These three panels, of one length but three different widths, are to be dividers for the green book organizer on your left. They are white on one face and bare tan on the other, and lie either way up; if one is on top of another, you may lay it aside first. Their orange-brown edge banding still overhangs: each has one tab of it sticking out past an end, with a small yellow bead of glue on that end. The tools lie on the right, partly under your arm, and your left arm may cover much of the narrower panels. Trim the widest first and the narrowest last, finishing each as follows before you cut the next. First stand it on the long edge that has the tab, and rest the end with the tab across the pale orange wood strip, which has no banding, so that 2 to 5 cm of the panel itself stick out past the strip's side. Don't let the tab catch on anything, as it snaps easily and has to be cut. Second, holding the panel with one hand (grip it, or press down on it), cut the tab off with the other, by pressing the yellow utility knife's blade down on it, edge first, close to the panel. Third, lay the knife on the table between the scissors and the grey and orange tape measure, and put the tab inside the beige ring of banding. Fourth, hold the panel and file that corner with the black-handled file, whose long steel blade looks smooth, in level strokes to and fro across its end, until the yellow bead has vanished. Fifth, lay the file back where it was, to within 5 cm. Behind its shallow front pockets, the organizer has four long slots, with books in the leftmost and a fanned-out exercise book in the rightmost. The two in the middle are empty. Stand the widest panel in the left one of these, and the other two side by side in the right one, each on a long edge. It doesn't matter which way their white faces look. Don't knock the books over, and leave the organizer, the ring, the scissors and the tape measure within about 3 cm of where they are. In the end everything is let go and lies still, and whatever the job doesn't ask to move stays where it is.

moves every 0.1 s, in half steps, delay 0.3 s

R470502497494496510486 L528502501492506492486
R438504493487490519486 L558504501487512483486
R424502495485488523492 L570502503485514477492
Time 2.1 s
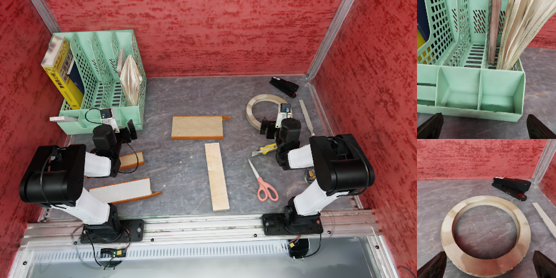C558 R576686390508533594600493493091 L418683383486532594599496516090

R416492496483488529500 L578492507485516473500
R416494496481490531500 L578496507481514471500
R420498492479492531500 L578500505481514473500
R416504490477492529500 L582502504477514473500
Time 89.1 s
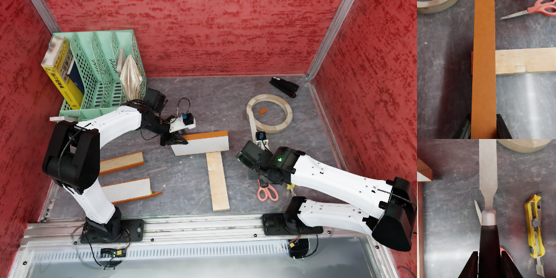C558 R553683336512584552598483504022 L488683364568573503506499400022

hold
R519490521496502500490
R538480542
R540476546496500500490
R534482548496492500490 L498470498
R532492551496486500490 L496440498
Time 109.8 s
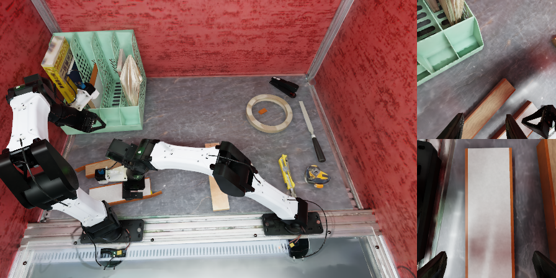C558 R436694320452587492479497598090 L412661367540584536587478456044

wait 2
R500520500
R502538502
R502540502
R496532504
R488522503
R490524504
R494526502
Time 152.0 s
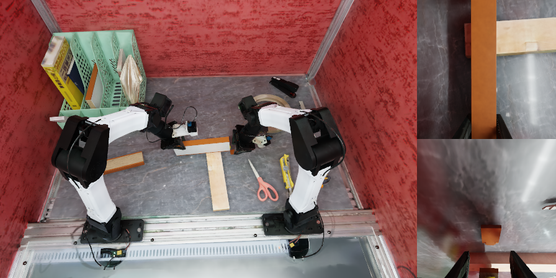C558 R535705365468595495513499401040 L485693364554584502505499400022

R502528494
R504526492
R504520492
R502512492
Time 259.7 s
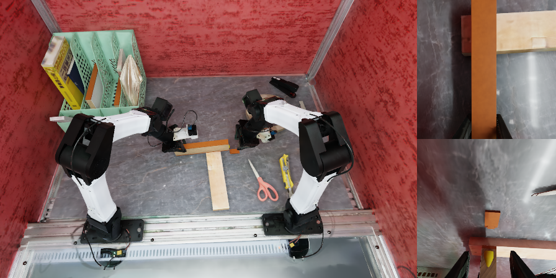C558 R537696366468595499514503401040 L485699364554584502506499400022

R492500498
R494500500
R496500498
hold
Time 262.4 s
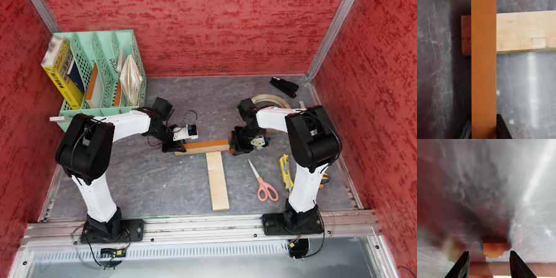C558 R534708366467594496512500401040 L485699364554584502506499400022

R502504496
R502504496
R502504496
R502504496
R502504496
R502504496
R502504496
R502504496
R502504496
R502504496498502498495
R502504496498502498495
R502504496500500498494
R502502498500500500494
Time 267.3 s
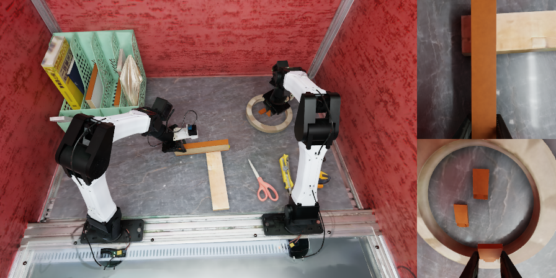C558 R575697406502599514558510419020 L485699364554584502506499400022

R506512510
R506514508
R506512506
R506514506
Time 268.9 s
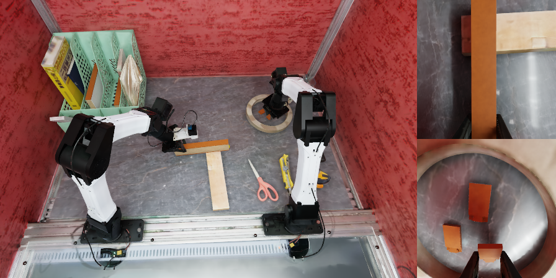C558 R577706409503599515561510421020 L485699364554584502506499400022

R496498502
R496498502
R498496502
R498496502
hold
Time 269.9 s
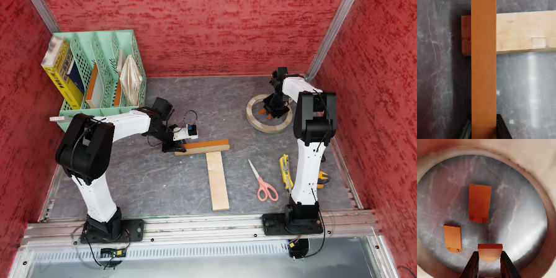C558 R577705409502599515561511421020 L485699364554584502506499400022

hold
R500500500500500500518
R500500500500500500518
R500500500500500500511
hold
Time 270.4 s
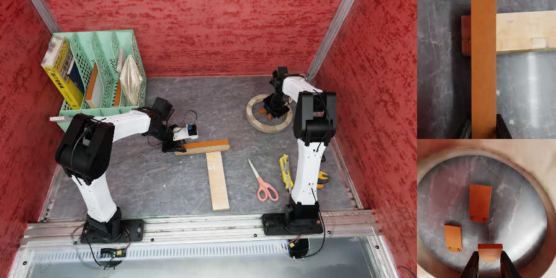C558 R577705409502599515561511421023 L485699364554584502506499400022

hold
hold
R502456500
R502410498502498498500
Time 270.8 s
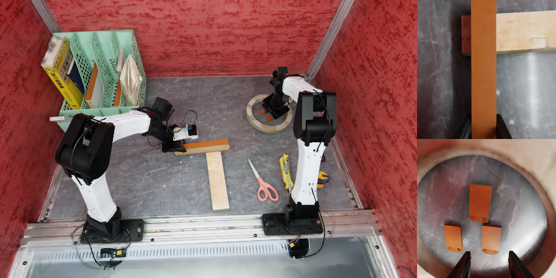C558 R577705409502599515561511421037 L485699364554584502506499400022

R523412481508484496505
R546430458510472492505
R567454435514460491500
R575468437519454489500
R550476466520462491500
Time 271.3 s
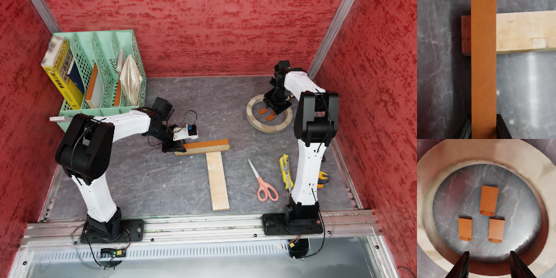C558 R578698409502599517564511424041 L485699364554584502506499400022

R545476478523458489500
R549476478527452487500
R537478478523460489500
R547474474525460487500
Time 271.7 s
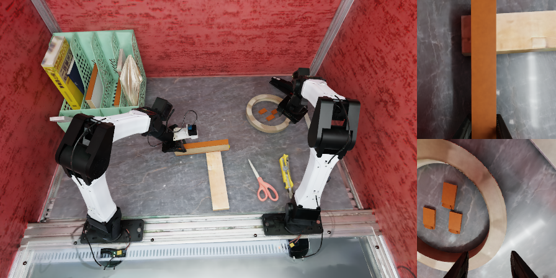C558 R590695397503598519575510435042 L485699364554584502506499400022

R553474476527456483500
R537478480523462485500
R545478476523460483500
R551476474525456479500
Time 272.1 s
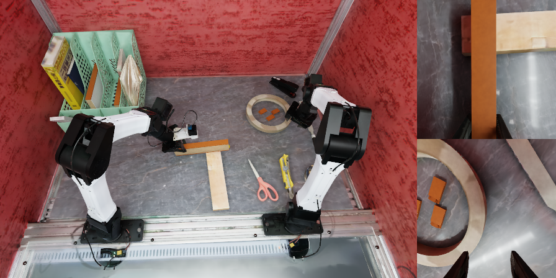C558 R597695391504596526586510450042 L485699364554584502506499400022

R558480460525450475500
R566478457525450471500
R543476480523458475500
R535478488523460475500
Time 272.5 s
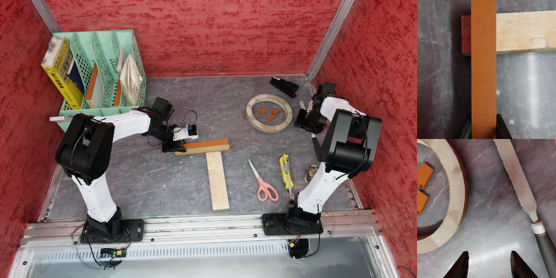C558 R606695384505594532594506467042 L485699364554584502506499400022

R530480489521462477500
R531482483519466479500
R529480487517474483500
R518484495517476485500
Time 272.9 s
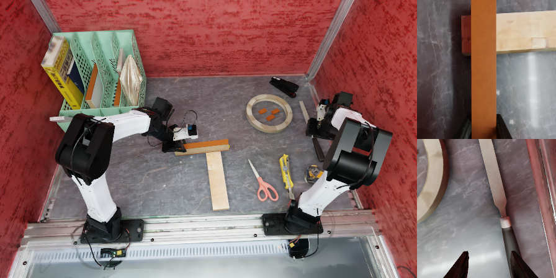C558 R614694378508592539599498484042 L485699364554584502506499400022

R512490497515478487500
R510494494515482489500
R510494496515486489500
R510490498515486489500
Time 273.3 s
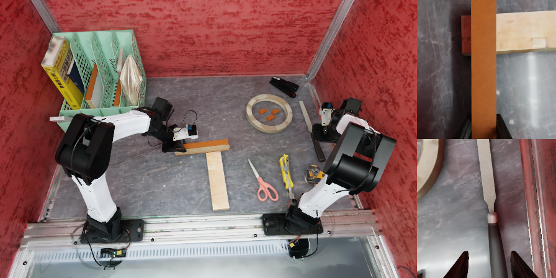C558 R619695375510589544599491495042 L485699364554584502506499400022

R508488500514486491500
R510488498514488491500
R506488500514490493500
R502486502512492495500
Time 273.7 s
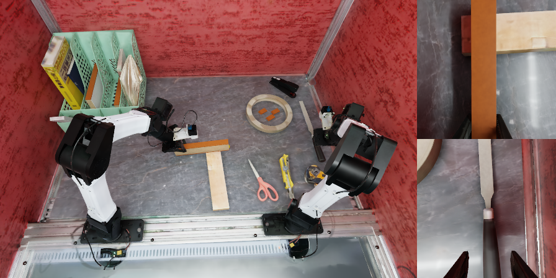C558 R621696373511589545599487501042 L485699364554584502506499400022

R498484506512494495500
R498482508512496497500
R496484506510496496500
R496484506510496498500
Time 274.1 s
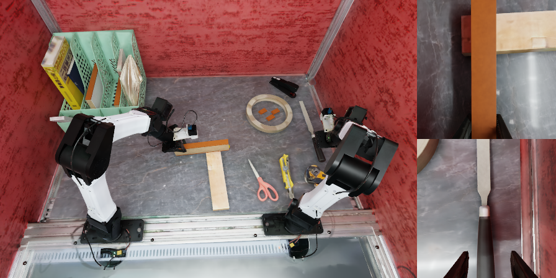C558 R622697372511588547599485504042 L485699364554584502506499400022

R496486504508498498500
R498492504506500498500
hold
hold
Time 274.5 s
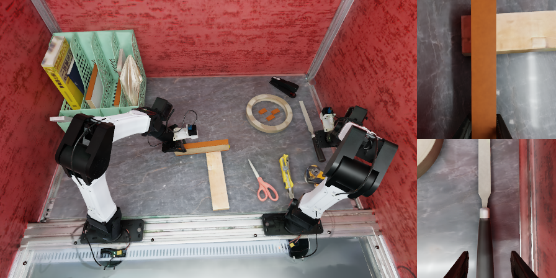C558 R622696372511586550599484505042 L485699364554584502506499400022

hold
hold
R500524500
R500540500
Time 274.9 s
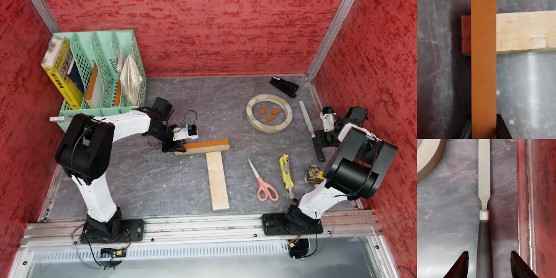C558 R622695372512585552598483505042 L485699364554584502506499400022

R500544498
R502548500
R504544504
R504542504
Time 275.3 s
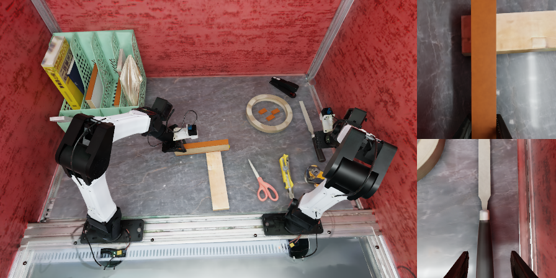C558 R622697372512584552598482505042 L485699364554584502506499400022

R504538504
R502532502
R502524502
R500526500
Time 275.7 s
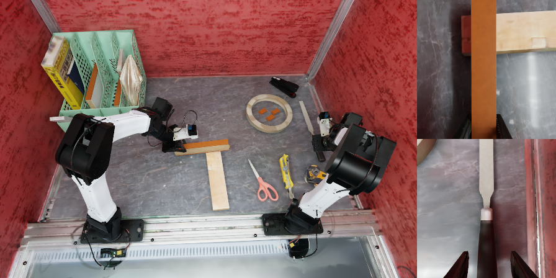C558 R622703372512585552598483505042 L485699364554584502506499400022

R500530500
R498534498
R498532498496500504500
R498524498
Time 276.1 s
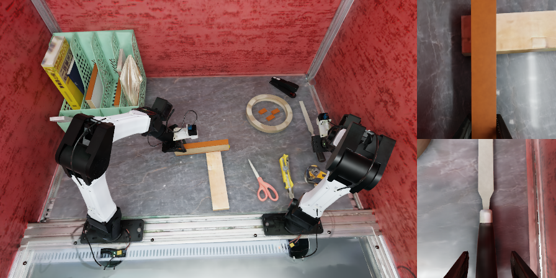C558 R622705373513584553598482505042 L485699364554584502506499400022

R500518498
R498516498
R498516496
R498516496
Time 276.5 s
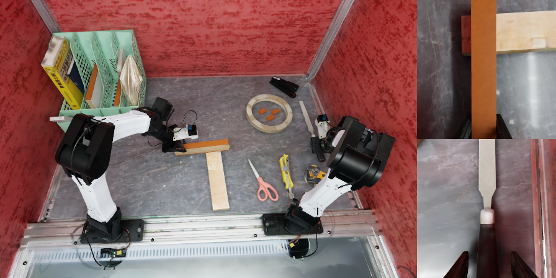C558 R622707373512584553598482506042 L485699364554584502506499400022

R498514496
R500508496
R500506498
R500506498
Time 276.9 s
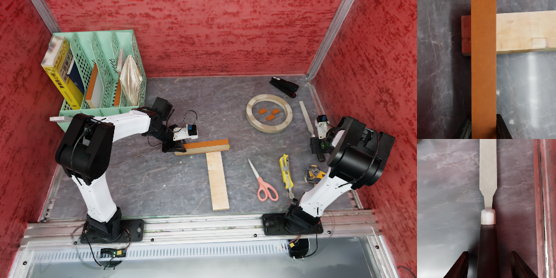C558 R622708373512584552598483506042 L485699364554584502506499400022

R500506496
R500504496
R500504496
R498506496
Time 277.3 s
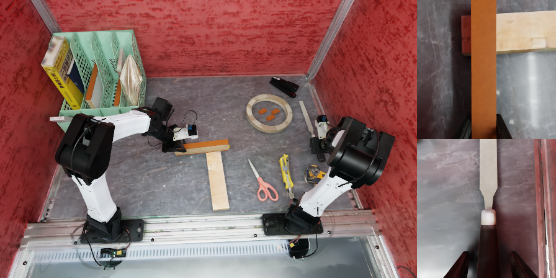C558 R622708373511584553598483506042 L485699364554584502506499400022

R498506496
R500504496
R500504496
R500504496
R500504496498500500460
R500504496498500500460
R500502496498500500479
R500502496498500500479
R500502496498500500479
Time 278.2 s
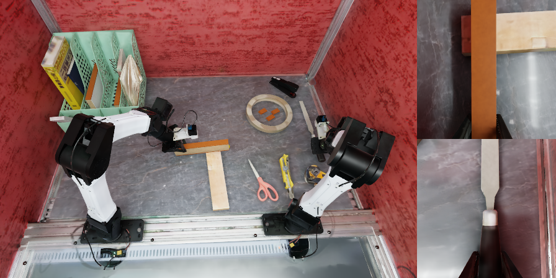C558 R622708373510584553599484506021 L485699364554584502506499400022

R498454492
R495408488
R492366490
R494338496
R470362501508498496490
R442400493508498498490
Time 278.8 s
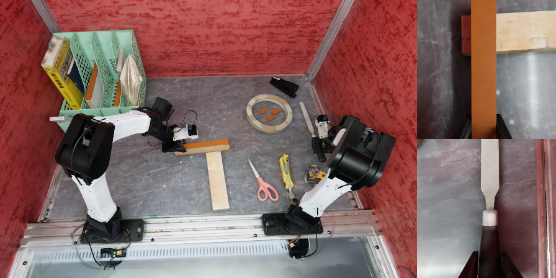C558 R621705371510587549599486506022 L485699364554584502506499400022

R427440485506498502490
R417460484506500506490
R419468482508502504490
R417468486510504502490
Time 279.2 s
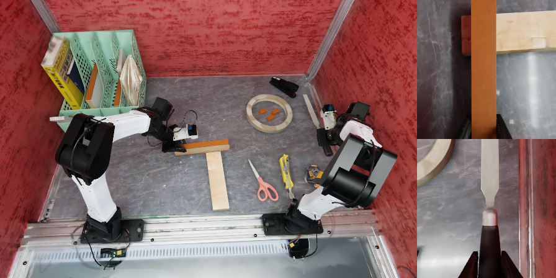C558 R617689369511588547599485506022 L485699364554584502506499400022

R442464497514504501490
R444462500518506501490
R440464499518508501490
R422466495518506503490
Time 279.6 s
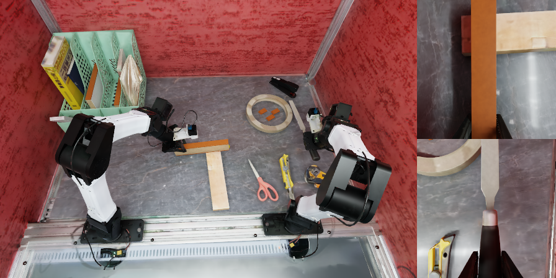C558 R603689363507590542599488509022 L485699364554584502506499400022

R440466503518504503490
R444466502520508503490
R438470499520508503490
R420470494520508505490
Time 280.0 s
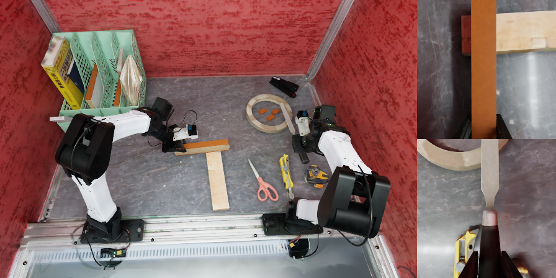C558 R592688360506591542599489510022 L485699364554584502506499400022

R440468503520508505490
R446468504522510507490
R440470501522512507490
R422470495524510507490
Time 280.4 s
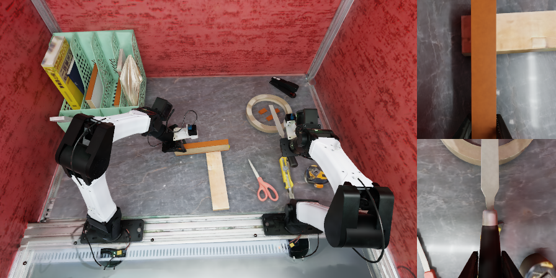C558 R580688356505591542599490511022 L485699364554584502506499400022

R438468503522508509490
R446468496522514509490
R446470488520516509490
R433470477518512509490
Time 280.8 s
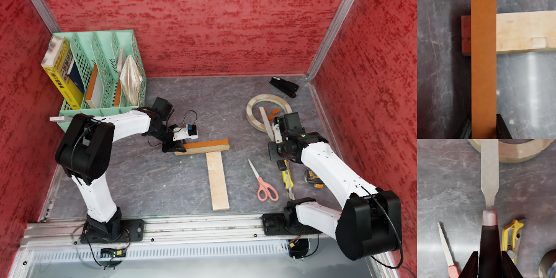C558 R569688352504590543599490512022 L485699364554584502506499400022

R442472461514512511490
R456474450512516511490
R462474442510518510490
R476476461512518511490
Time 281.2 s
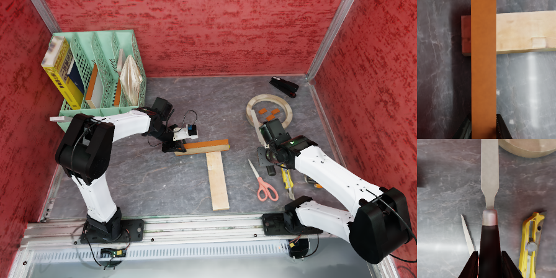C558 R560688347504590543599490512022 L485699364554584502506499400022

R480480459512518509490
R474480453516516509490
R465478438518512509490
R476478459516514511490
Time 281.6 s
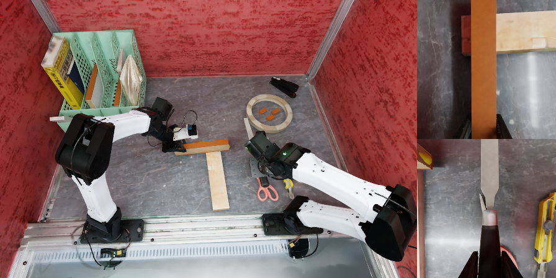C558 R553687336504591542599490511022 L485699364554584502506499400022

R480482463518520511490
R478484463522520511490
R466484456522512511490
R467496475519514515490
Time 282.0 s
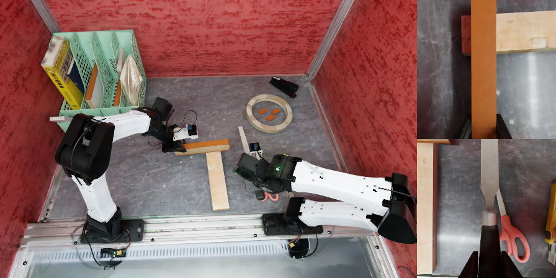C558 R548687325505590543599489513022 L485699364554584502506499400022

R472500497517518517490
R472504507515516517490
R476500509515510517490
R476502509513506517490
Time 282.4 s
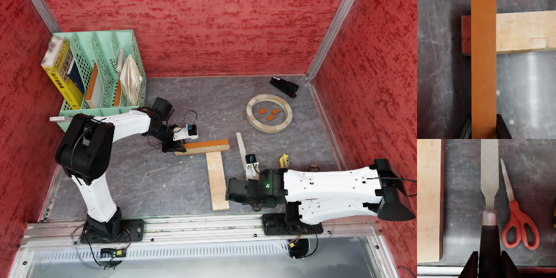C558 R544689317506588547598487512022 L485699364554584502506499400022

R477500511511506517490
R477502513511504515490
R477502511509502512490
R477502511509502512490
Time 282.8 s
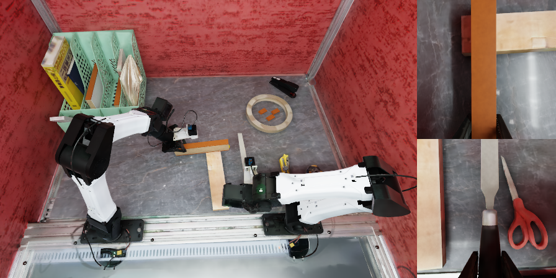C558 R542692317507587548599488507022 L485699364554584502506499400022

R475502511509502512490
R478500509509500512490
R482496509509500512490
R484490509509500512490
